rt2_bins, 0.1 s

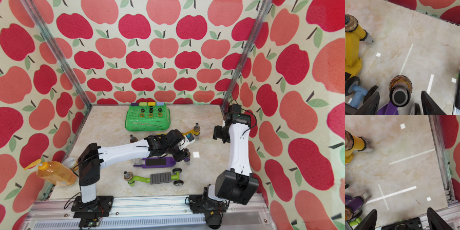R 257 -379 222, 23 -7 -97, -28 -96 0, 65. L 220 -183 159, 25 -65 -72, -91 -41 5, 57. Camera -142 -90 879, 66 -3 -75, -2 -100 2

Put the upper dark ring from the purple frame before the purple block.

0 128 128 128 128 128 128 66 128 128 128 127 128 128 91
